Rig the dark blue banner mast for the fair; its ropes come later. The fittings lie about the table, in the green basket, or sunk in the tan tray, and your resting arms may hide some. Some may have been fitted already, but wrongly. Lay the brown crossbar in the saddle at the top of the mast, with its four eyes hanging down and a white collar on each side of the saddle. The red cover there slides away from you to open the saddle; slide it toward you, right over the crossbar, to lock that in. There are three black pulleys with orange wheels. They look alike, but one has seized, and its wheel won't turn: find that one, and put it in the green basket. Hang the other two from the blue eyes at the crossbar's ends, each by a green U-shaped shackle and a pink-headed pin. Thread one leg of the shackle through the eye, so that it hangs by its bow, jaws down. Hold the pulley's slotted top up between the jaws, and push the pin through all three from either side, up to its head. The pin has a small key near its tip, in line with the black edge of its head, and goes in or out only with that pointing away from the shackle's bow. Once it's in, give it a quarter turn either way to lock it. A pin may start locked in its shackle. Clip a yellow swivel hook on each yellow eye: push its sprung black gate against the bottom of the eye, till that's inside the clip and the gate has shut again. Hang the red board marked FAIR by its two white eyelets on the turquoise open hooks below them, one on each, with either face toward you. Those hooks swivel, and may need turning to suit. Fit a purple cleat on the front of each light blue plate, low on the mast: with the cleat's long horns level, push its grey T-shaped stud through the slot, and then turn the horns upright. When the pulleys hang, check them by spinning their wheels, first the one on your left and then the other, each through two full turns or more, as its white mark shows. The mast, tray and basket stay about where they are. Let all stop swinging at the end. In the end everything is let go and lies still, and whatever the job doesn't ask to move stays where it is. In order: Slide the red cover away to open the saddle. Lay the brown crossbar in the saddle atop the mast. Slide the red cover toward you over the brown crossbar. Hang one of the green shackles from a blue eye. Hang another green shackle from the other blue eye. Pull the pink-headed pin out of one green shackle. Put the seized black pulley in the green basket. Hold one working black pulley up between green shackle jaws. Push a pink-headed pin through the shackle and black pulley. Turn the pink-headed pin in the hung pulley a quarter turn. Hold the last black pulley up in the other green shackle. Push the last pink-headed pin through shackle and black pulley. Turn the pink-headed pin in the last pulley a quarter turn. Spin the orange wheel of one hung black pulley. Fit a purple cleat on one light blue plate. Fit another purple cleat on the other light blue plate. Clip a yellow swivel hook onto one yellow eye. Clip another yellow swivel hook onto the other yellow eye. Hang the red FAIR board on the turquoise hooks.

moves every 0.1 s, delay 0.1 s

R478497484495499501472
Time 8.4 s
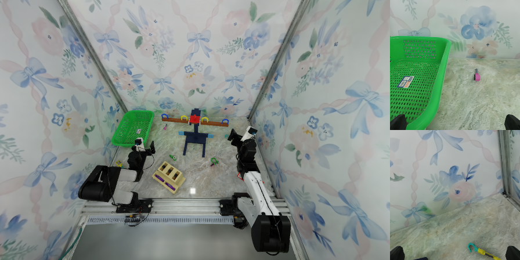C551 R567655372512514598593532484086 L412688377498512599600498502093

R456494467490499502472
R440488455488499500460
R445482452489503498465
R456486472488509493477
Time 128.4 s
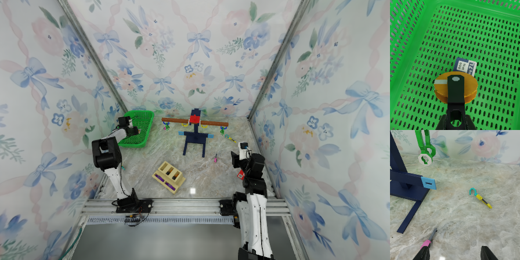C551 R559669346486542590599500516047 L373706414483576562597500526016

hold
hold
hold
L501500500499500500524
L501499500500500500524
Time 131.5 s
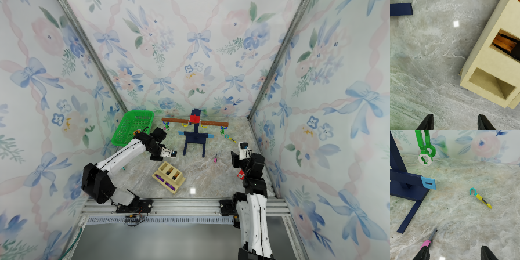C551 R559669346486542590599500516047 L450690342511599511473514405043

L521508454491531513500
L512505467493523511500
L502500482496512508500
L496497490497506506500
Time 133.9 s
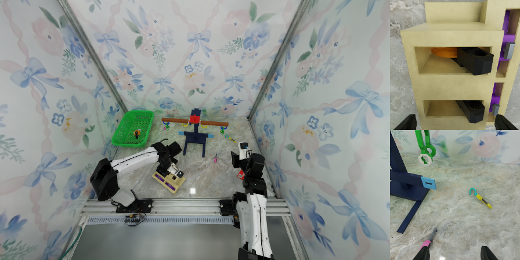C551 R559669346486542590599500516047 L456701329500600501443501418075

L500506501
L500505500
L499506500
L499504500
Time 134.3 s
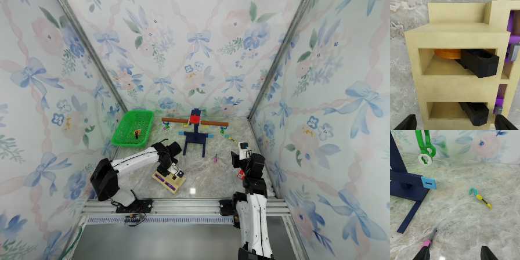C551 R559669346486542590599500516047 L456702330500600501443501418075

L500503500
hold
hold
hold
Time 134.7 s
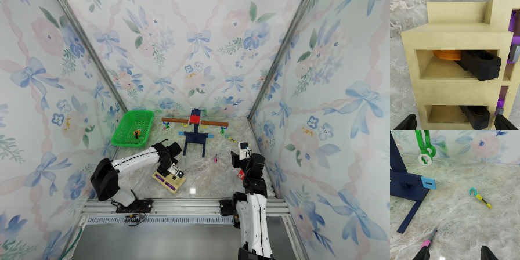C551 R559669346486542590599500516047 L457703330501600501443501418075

L500500500499500500460
L500500500499500500460
L500500500499500500465
L500499500500500500487
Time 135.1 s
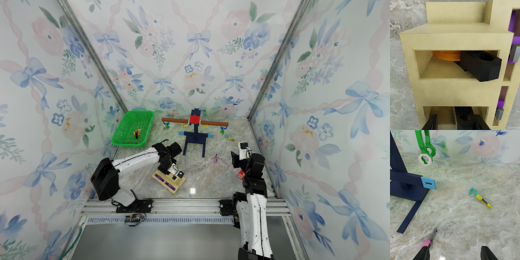C551 R559669346486542590599500516047 L456703330500600501443501418030

L500499500500500500493
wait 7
L500502501
L499505501
L499505501
L500505500
L500505500
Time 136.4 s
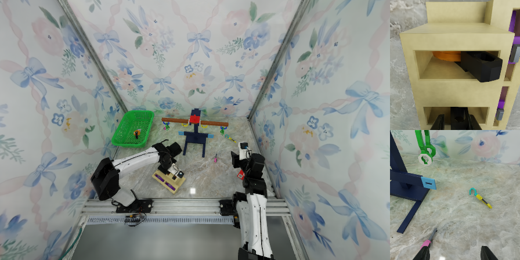C551 R559669346486542590599500516047 L457703330500600501443501418023

L500505500
L499505500
L499504500
L499503499
L500502500
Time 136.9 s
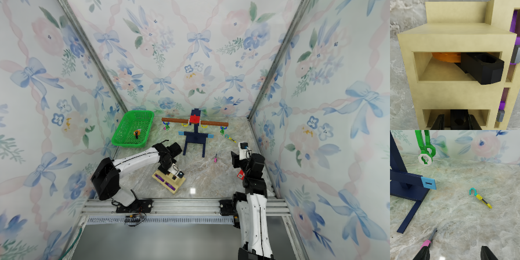C551 R559669346486542590599500516047 L456704330500600501443501418023

hold
L500501500500500499482
L500500500500500500482
L500500500500500500490
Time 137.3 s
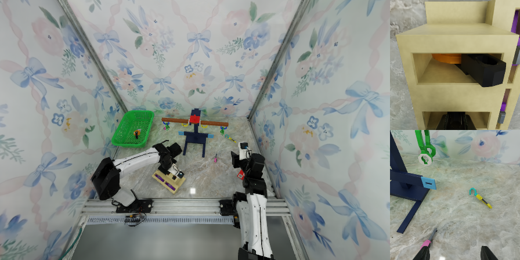C551 R559669346486542590599500516047 L457704330500600501443501418016

L500500500500500500490
L500500500500500500490
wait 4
L499497499
L497494498499500501490
L497494498
L497491497
L497488497
L497486497
L498483498
L497482498
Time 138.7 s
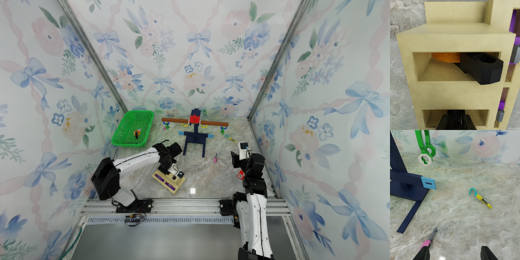C551 R559669346486542590599500516047 L457703330500600501443500418016

L497481497
L497484497
L498484498
L497482497
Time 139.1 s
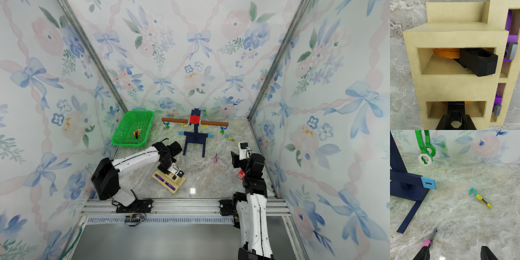C551 R559669346486542590599500516047 L456701330499600500443500418016

L497480497
L497480497
L497480497
L497479497
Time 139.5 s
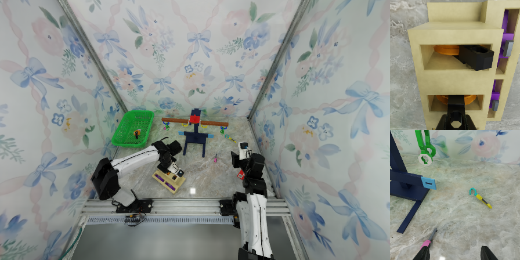C551 R559669346486542590599500516047 L457698330499600500443499418016

L497478497
L497478497
L497478497
L497478497
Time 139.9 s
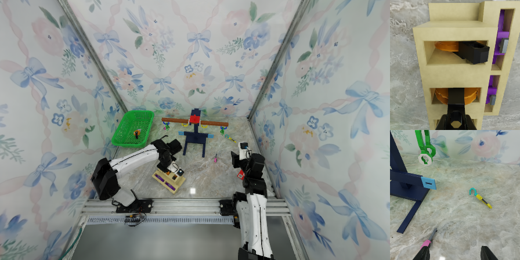C551 R559669346486542590599500516047 L457696330499600500443499418016

L497478497
L497478497
L497481497
L498481497
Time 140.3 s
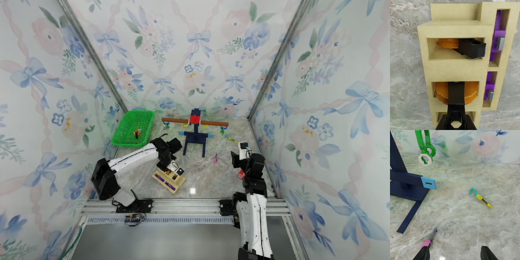C551 R559669346486542590599500516047 L457693330498600499443499418016

L498481497
L498479497
L498479497
L499478498501499498490
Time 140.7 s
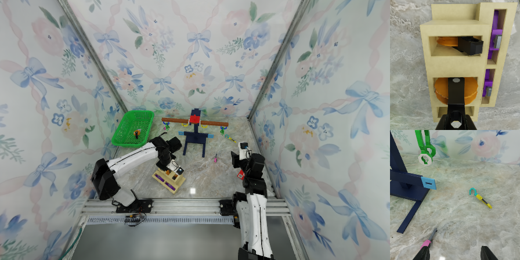C551 R559669346486542590599500516047 L456690330498600499443498418016

L499479498
L500479499
L500479499
L500478499502500498490
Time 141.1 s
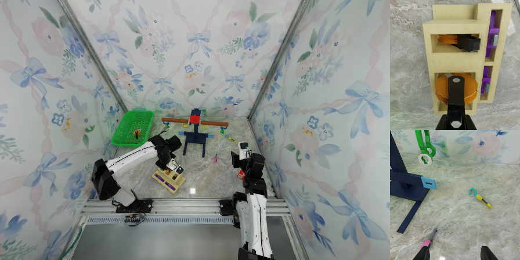C551 R559669346486542590599500516047 L457687330499600499443499418016

L500482499
L499486498
L499489498
L499489498
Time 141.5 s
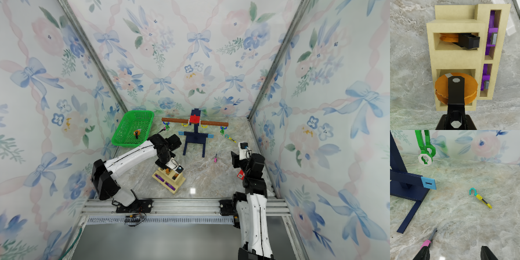C551 R559669346486542590599500516047 L457686330499600499443499418016

L500489499
L500489499
L500489499
L500492499
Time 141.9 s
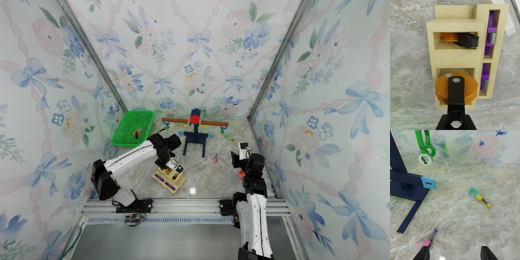C551 R559669346486542590599500516047 L457684330499600500443500418016

L499495499
hold
hold
hold
